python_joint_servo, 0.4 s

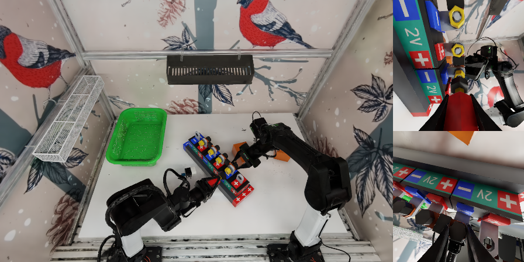R joints 17 105 86 -65 -40 65, 316 -103 142, -11 63 -76, -76 -55 -35, 26. L joints -51 101 18 83 1 -85, 247 -16 138, 60 -80 -2, -4 -6 100, 32. Camera -111 72 887, 64 -1 -77, -2 -100 0
right.servo_j([0.291, 1.832, 1.497, -1.132, -0.699, 1.134])
right.gripper.move(0.026)
left.servo_j([-0.897, 1.762, 0.319, 1.441, 0.022, -1.485])
left.gripper.move(0.032)

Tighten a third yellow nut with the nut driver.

right.servo_j([0.291, 1.839, 1.495, -1.132, -0.696, 1.133])
right.gripper.move(0.000)
left.servo_j([-0.893, 1.798, 0.349, 1.457, 0.023, -1.329])
left.gripper.move(0.000)
